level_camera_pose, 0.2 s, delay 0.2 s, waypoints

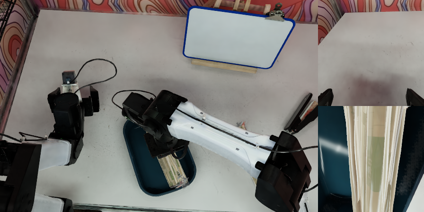R 35 751 215, 9 100 -3, 93 -8 36, 23. L -247 764 402, -18 42 89, 98 11 15, 91. Camera 838, 1 91 42, 100 -1 0
R509688304509600497593492536023 L438691350482542589598511515091

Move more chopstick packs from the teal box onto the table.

R505681308498600507593500537018
